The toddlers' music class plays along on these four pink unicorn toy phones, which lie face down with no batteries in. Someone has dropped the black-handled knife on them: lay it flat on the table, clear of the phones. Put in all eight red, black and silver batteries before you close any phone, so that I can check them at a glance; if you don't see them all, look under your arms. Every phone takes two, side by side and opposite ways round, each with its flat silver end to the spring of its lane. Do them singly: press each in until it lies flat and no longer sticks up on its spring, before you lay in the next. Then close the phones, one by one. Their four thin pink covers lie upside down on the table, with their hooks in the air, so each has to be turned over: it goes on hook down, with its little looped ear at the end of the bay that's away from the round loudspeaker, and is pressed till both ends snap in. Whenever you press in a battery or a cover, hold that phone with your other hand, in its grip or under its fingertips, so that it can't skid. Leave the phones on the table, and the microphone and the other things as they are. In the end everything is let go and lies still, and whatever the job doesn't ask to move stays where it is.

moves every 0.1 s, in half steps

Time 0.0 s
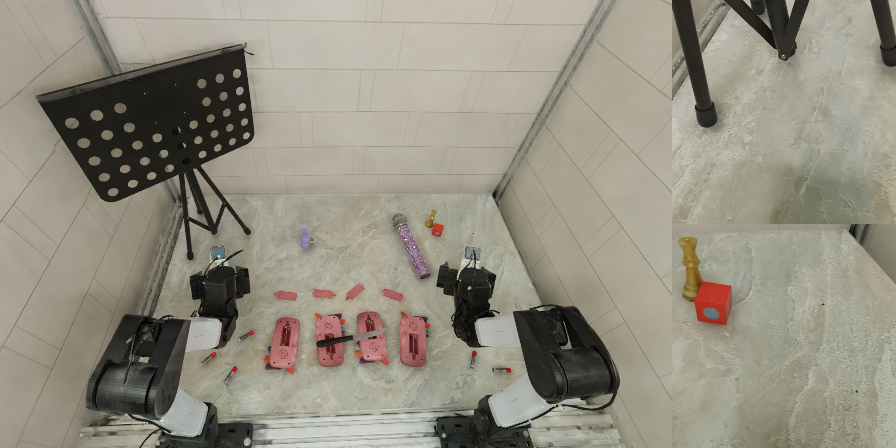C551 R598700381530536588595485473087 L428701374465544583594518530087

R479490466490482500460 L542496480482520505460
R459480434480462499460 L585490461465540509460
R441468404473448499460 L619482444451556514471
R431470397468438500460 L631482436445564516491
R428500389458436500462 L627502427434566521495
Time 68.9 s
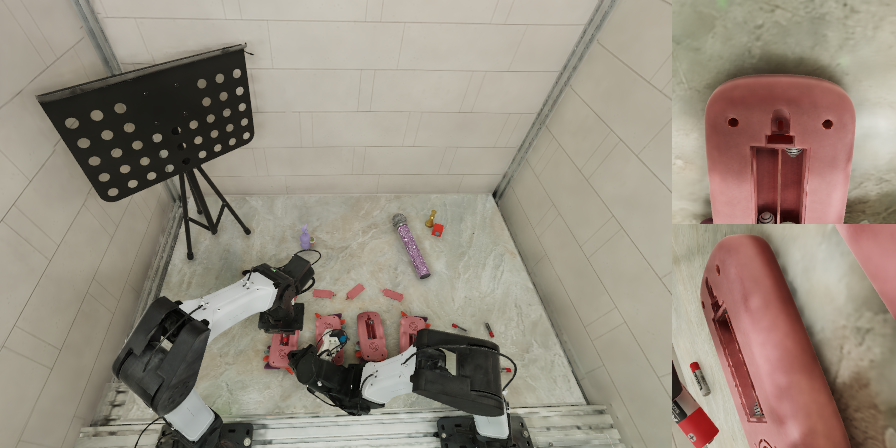C551 R480717326439558554543581462000 L476711338501600502600499498009

R506510498 L504496512507504503492
R506512498 L504496509507504503492
R506512498 L504496509
R506512498 L503496508
R506512498 L502496506
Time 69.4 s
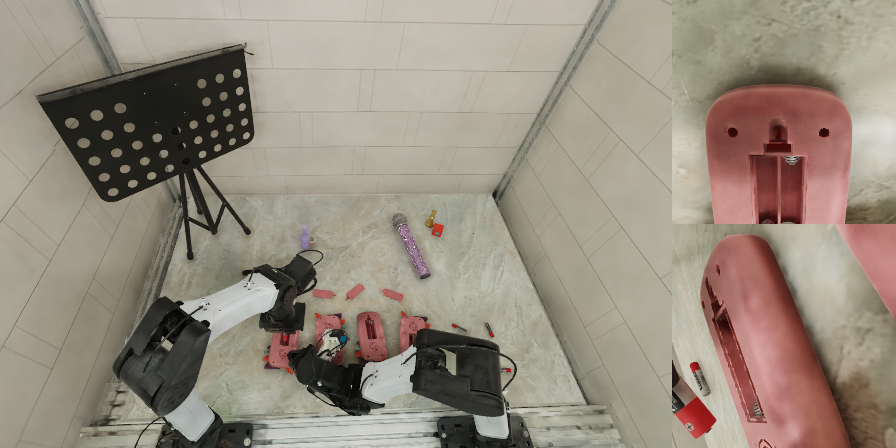C551 R480717326439558554543581462000 L476711339499600505600501495009

R506512498 L503496505
R506512498 L502498503
R506512498
R506512498
R506512498
R506512498 L502518499
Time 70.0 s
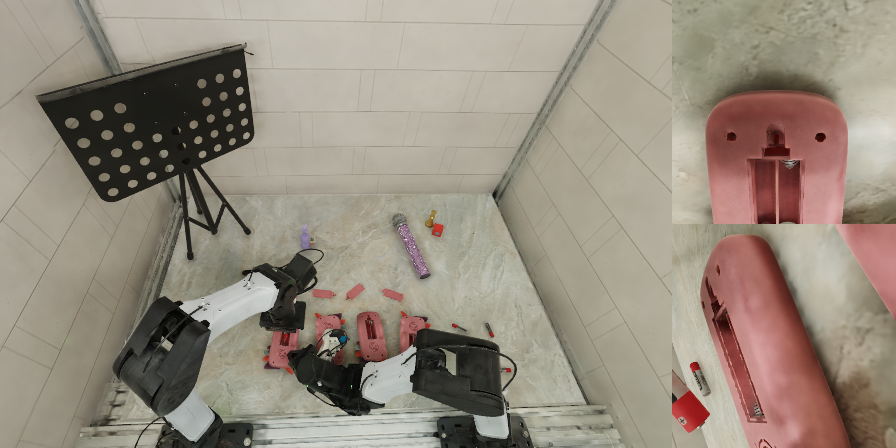C551 R480717326439558554543581462000 L477711339500600506600501495009

R506512498 L503534498498500497492
R506512498 L502534496
R506512498 L499526491
R506512498 L499512491
R506512498 L499508491
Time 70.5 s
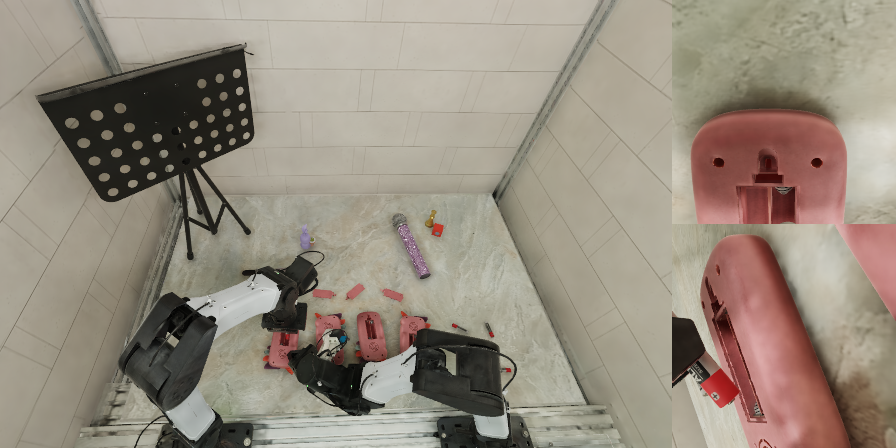C551 R480717326439558554543581462000 L477714340500600506600500495009

R506512498 L498516489
R506512498 L496522491
R506512498 L498518494
R506512498 L501512497
R506512498 L501506497
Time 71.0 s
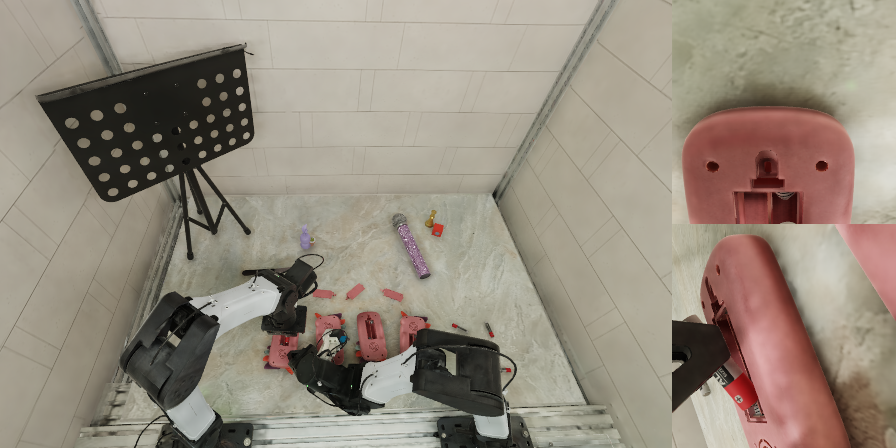C551 R480717326439558554543581462000 L477716339501600505600500495009

R506512498 L501506497
R506512498 L501506497
R506512498 L501506497
R506512498 L501504497
R508512497
R506512498
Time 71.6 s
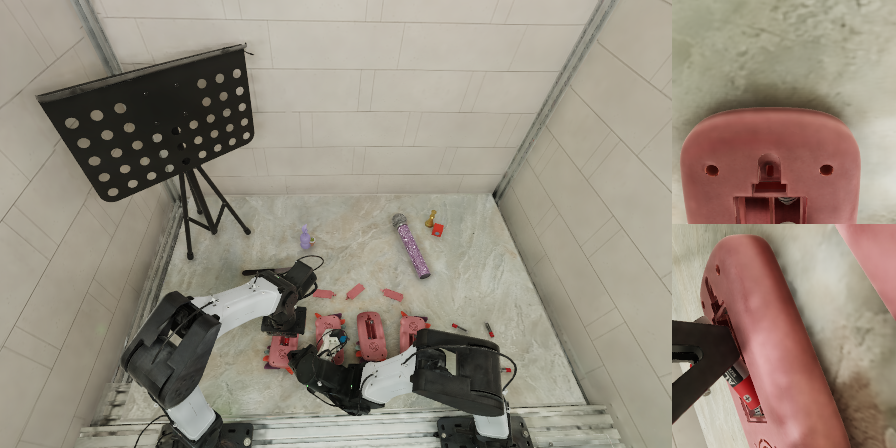C551 R480717326439558554543581462000 L477717339500600505600500495009

R506512498
R506512498 L499498488493500500492
R506512498 L499498477487500499492
R506512498 L499498477488500501492
R506512498 L499498481490500500492
R506512498 L498498487493500500492
R506512498 L498498489494500499492
R506512498 L500498490494500499514
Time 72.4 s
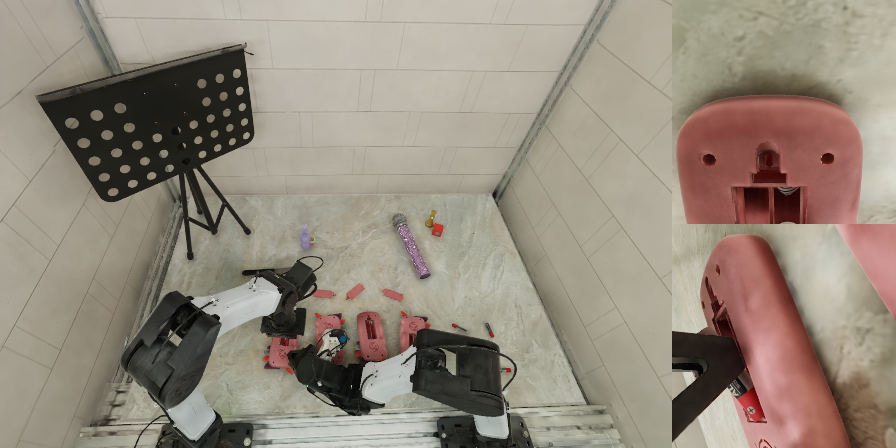C551 R480717326439558554543581462000 L477717338501600503600500495010

R506512498 L499498488494500499509
R506512498 L500498490496500501507
R506512498 L495498496
R506512498 L494498502
R506512498 L495498503
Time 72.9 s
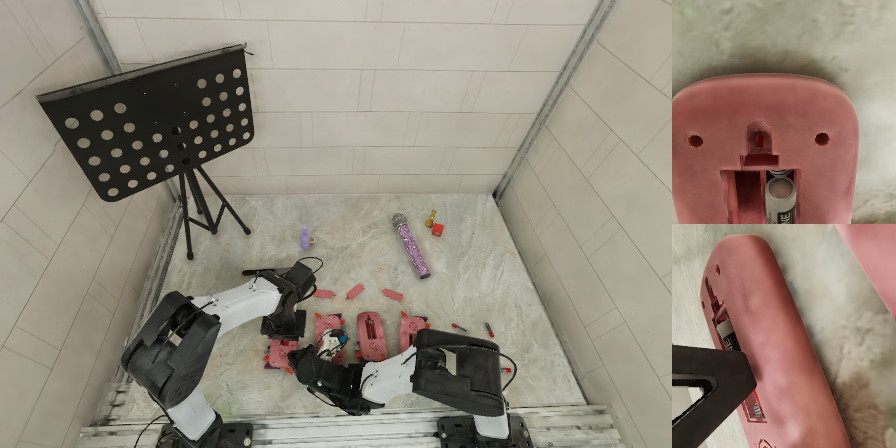C551 R480717326439558554543581462000 L477717336502600499600498495018

R506512498 L496498505
R506512498 L496478512509500503500
R506512498 L498458518515500504500
R508512497 L499456530507500503500
R506512498 L501458540497500499500
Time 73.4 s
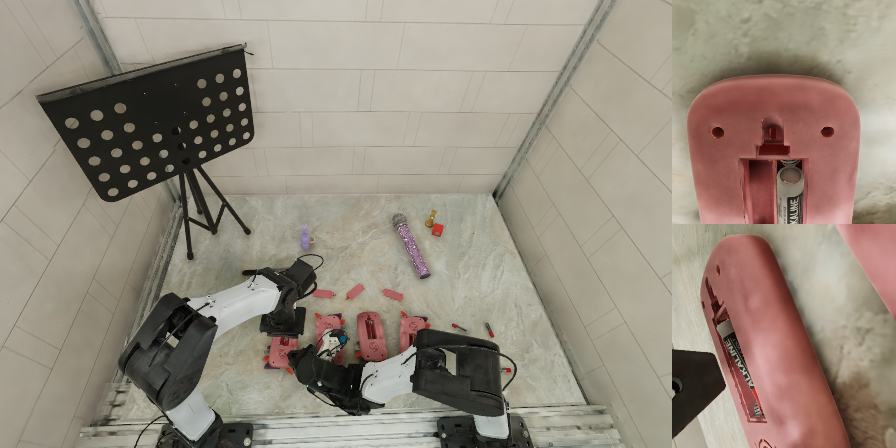C551 R480717326439558554543581462000 L477713338500600501600500495018

R506512498 L500474532494500499482
R506512498 L495496511491500501482
R506512498 L495506489489502502496
R506512498 L499504491494504502500
R506512498 L502502496
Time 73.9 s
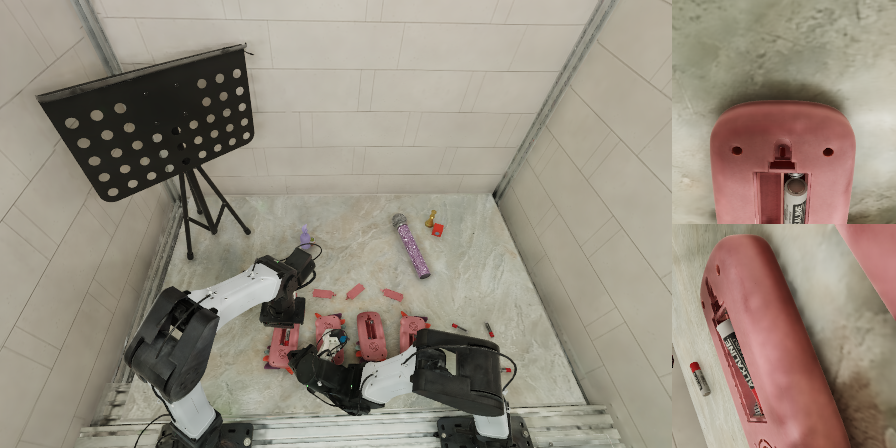C551 R480717326439558554543581462000 L476711341499600499600501496000

R506512498
R506512498 L503514501
R506512498 L503528501
R506512498 L503526501
R506512498 L502520499
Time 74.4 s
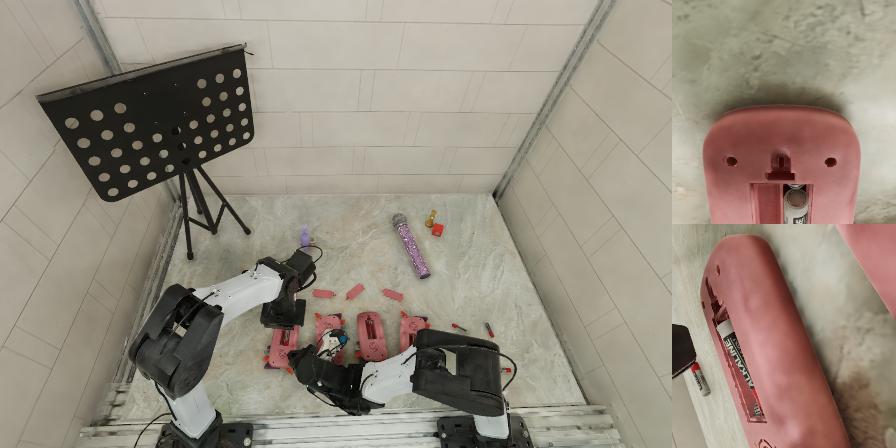C551 R480717326439558554543581462000 L476714341499600498600501495000

R506512498 L503510501
R506512498 L501508502
R506512498 L502512499
R506512498 L501518497
R506512498 L499520498
